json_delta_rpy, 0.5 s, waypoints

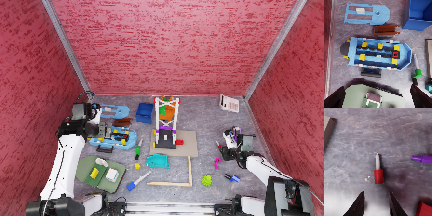R 295 -308 53, 57 13 -81, 21 -98 -1, 36. L 298 334 229, 53 0 -85, 1 -100 0, 97. Camera -122 37 898, 65 1 -76, 2 -100 1

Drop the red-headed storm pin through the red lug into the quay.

{"right": {"position": {"x": 12.7, "y": -0.2, "z": -16.6}, "rotation": {"roll": -0.1, "pitch": 0.2, "yaw": 3.1}}, "left": {"position": {"x": 0.0, "y": 0.0, "z": -0.2}, "rotation": {"roll": 0.0, "pitch": 0.1, "yaw": 0.0}}}
